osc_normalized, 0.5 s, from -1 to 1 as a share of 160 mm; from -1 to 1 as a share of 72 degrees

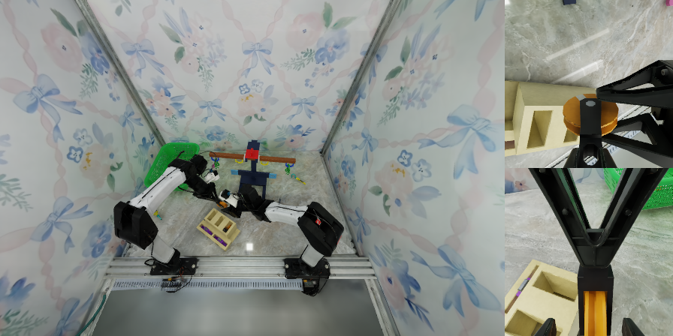R 245 81 143, 21 86 -47, 97 -24 -1, 47. L 260 127 186, -12 -48 -87, -23 -84 50, 16. Camera -121 -56 898, 63 0 -78, 0 -100 0

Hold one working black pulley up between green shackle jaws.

[0.020, 0.078, -0.040, -0.005, -0.004, 0.001, 0.00, 0.000, 0.000, 0.000, 0.000, -0.001, -0.002, 0.97]
